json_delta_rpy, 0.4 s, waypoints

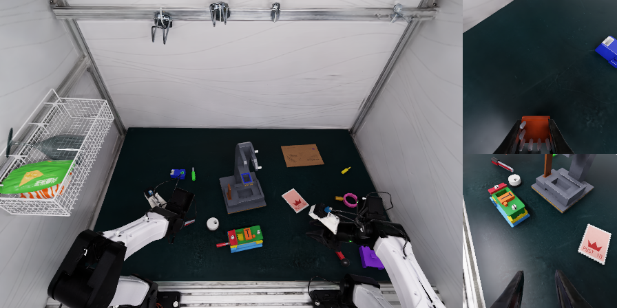R 190 -214 122, 35 68 -64, 88 -47 -1, 35. L 282 302 56, 52 47 -71, 66 -75 -1, 31. Camera -121 56 877, 64 -1 -77, -1 -100 1

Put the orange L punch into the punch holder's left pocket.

{"right": {"position": {"x": 2.9, "y": 7.1, "z": 6.9}, "rotation": {"roll": -2.5, "pitch": -5.9, "yaw": 3.3}, "grip": 0.43}, "left": {"position": {"x": -4.1, "y": -8.7, "z": 2.9}, "rotation": {"roll": -4.8, "pitch": 1.7, "yaw": -0.6}, "grip": 0.19}}
